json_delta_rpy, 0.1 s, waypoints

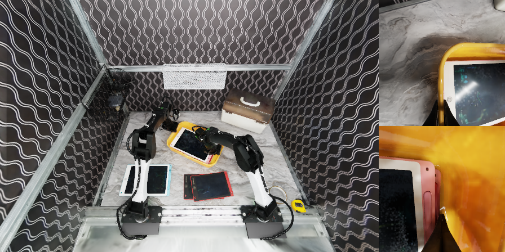R 354 -107 19, 12 -35 -93, -42 -87 27, 0. L 502 164 67, 17 -30 -94, -49 -85 19, 9. Camera -133 59 897, 63 0 -77, 0 -100 -1

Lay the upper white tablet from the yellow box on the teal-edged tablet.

{"right": {"position": {"x": 5.7, "y": 18.2, "z": 27.9}, "rotation": {"roll": 5.5, "pitch": -2.6, "yaw": -1.1}}, "left": {"position": {"x": -1.1, "y": -0.1, "z": -1.1}, "rotation": {"roll": -1.0, "pitch": 0.2, "yaw": 0.2}, "grip": 0.00}}
